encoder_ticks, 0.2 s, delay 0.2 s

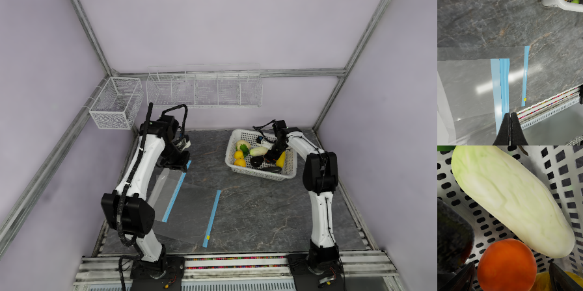R joints 7 135 114 -56 -4 -46, 508 -227 43, 22 11 -97, 79 -60 12, 83. L joints -10 99 105 -92 16 4, 304 204 239, 3 -29 -96, -26 -93 27, 3. Camera -116 78 886, 64 -2 -77, -2 -100 0
2126,3586,3351,1410,2000,1525,83,1938,3170,3246,1006,2233,2094,3

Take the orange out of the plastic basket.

2130,3609,3353,1422,2000,1531,73,1938,3170,3246,1007,2233,2094,0
